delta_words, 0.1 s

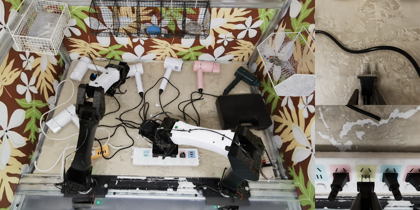R 26 819 247, 0 100 -1, 100 0 -2, 14. L -308 879 616, -63 76 12, 20 1 98, 24. Camera 898, 0 86 52, 100 1 0

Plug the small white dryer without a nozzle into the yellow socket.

R right 1 away 1 tipnear 1 close 14 L right 0 tipaway 0 close 1
